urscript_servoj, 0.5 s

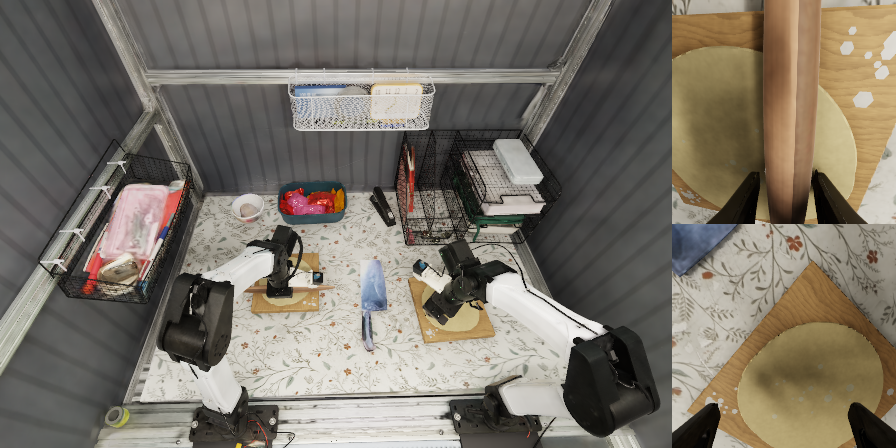R joints 17 77 49 -45 0 -29, 261 -220 84, 27 9 -96, 70 -70 13, 88. L joints -18 100 65 -44 -5 73, 331 214 43, 18 1 -98, -98 0 -18, 37. Camera -117 65 882, 63 -1 -77, -2 -100 -1
servoj([0.2970, 1.3441, 0.8576, -0.7851, 0.0050, -0.4975]) # right
rq_move(0) # right
servoj([-0.3131, 1.7497, 1.1276, -0.7709, -0.0895, 1.2794]) # left
rq_move(146) # left

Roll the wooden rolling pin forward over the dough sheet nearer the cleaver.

servoj([-0.3037, 1.7887, 1.1824, -0.7874, -0.0876, 1.2888]) # left
rq_move(157) # left
